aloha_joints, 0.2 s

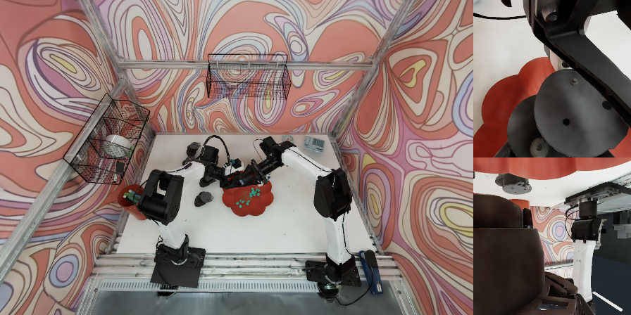R joints 34 125 106 -64 -67 100, 279 72 186, -47 80 -38, -86 -50 2, 30. L joints -13 97 57 -21 54 53, 324 91 121, 9 -85 -51, -99 -14 5, 56. Camera -143 55 895, 61 7 -79, 10 -99 0
[-0.222, 1.702, 0.989, -0.361, 0.947, 0.932, 0.59, 0.598, 2.180, 1.855, -1.110, -1.171, 1.745, 0.31]

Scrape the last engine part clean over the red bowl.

[-0.226, 1.700, 0.985, -0.381, 0.935, 0.938, 0.16, 0.534, 2.142, 1.879, -1.196, -1.149, 1.691, 0.00]
